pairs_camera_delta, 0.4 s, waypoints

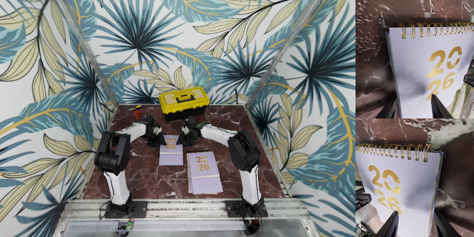R 19 173 847, -54 53 65, 84 33 43, 49. L -104 177 843, 50 55 67, 87 -31 -39, 47. Camera 797, 1 -62 -78

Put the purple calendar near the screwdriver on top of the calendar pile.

R: position x=+17 y=+21 z=+6 rotation rx=-3.0 ry=+2.9 rz=-2.1 grip=+1 | L: position x=-3 y=+11 z=+5 rotation rx=-0.5 ry=-0.8 rz=+0.6 grip=+1
